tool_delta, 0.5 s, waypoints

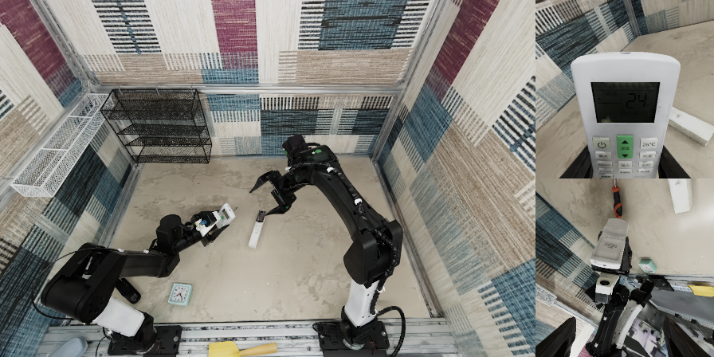R -25 625 427, -73 68 -9, 56 52 -65, 77. L -169 763 446, 73 24 64, 54 37 -75, 54. Camera 890, -1 77 64, 100 1 0

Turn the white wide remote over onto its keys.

R494467532502502504499 L534482498507518517488
